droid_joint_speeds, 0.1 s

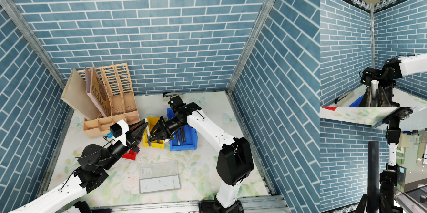R joints 25 105 91 -63 -75 103, 263 -1 259, -36 90 -24, -93 -37 -1, 14. L joints -49 63 44 34 2 1, 245 13 402, 61 -75 27, -77 -64 -2, 8. Camera -61 -36 888, 62 -2 -79, -6 -100 -2

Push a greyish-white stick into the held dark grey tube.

[0.00, 0.00, 0.00, 0.00, 0.00, 0.00, 1.00, 0.01, 0.00, 0.00, 0.00, 0.01, 0.00, 0.96]
